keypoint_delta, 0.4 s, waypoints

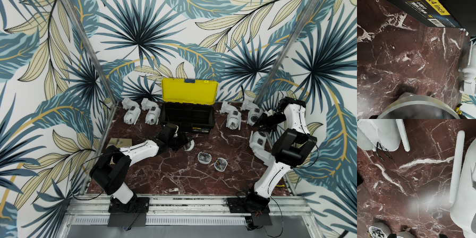R 471 723 505, -37 91 18, 79 41 -46, 33. L 53 768 433, 71 61 36, 61 -78 12, 62. Camera 884, 0 79 62, 100 0 0

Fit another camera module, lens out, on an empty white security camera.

R458484473459454523454482529 L487487517516396487587406508
